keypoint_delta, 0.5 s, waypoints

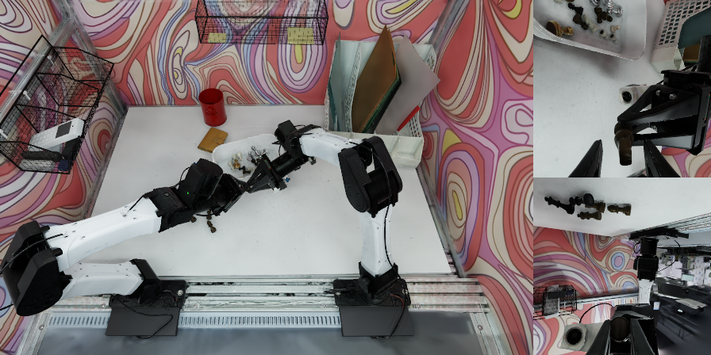R -54 729 455, -84 33 -43, 47 6 -88, 16. L -79 711 434, 55 62 56, 59 -76 27, 38. Camera 879, -1 83 56, 100 1 0

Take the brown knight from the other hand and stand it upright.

R500500500507501487492499514 L501500500477527492520471511
